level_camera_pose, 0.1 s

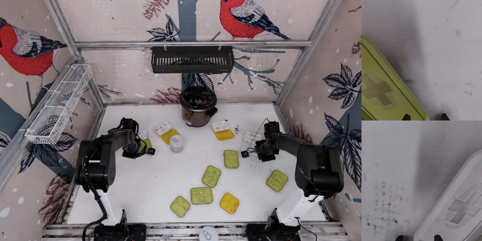R 404 855 491, 3 96 27, -17 -26 95, 25. L -246 856 506, -2 97 24, -19 23 -95, 24. Camera 872, 0 76 65, 100 1 0
R601714373503596527483474595025 L439714376498597524481523405024

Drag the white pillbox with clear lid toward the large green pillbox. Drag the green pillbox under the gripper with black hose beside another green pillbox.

R601715372502596526483475595022 L438715376498597524481523404021
